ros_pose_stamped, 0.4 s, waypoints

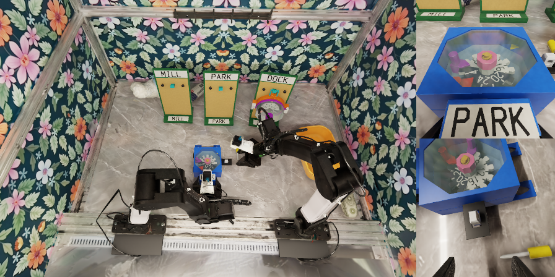R 272 -78 62, 4 66 -75, 99 -15 -8, 55. L 183 54 35, 93 2 -36, 1 -100 -1, 66. Camera -187 37 990, 51 2 -86, 3 -100 0
right_pose: {position: {x: 0.2715, y: -0.0780, z: 0.0624}, orientation: {x: -0.718, y: -0.600, z: -0.243, w: 0.256}}
right_gripper: {position: 0.0546}
left_pose: {position: {x: 0.1826, y: 0.0543, z: 0.0348}, orientation: {x: -0.825, y: -0.002, z: -0.565, w: 0.009}}
left_gripper: {position: 0.0661}

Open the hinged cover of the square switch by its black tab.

right_pose: {position: {x: 0.2617, y: -0.0749, z: 0.0651}, orientation: {x: -0.644, y: -0.653, z: -0.273, w: 0.291}}
right_gripper: {position: 0.0555}
left_pose: {position: {x: 0.1824, y: 0.0542, z: 0.0347}, orientation: {x: -0.826, y: -0.001, z: -0.564, w: 0.009}}
left_gripper: {position: 0.0253}
